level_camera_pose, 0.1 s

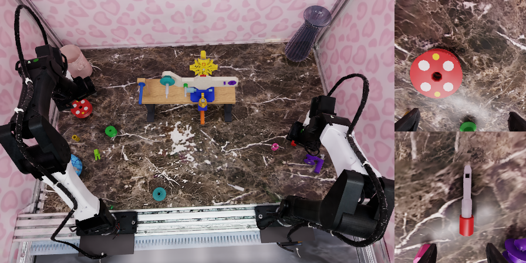R 366 822 270, 5 99 16, 90 3 -45, 53. L -424 779 414, 1 99 16, 85 -9 51, 92. Camera 879, 0 94 34, 100 0 0
R592705317505599516590503455053 L394695353501599516585491551092

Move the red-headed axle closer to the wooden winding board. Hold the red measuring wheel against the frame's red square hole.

R593705316508599515589500455053 L390700353500600506587497550092
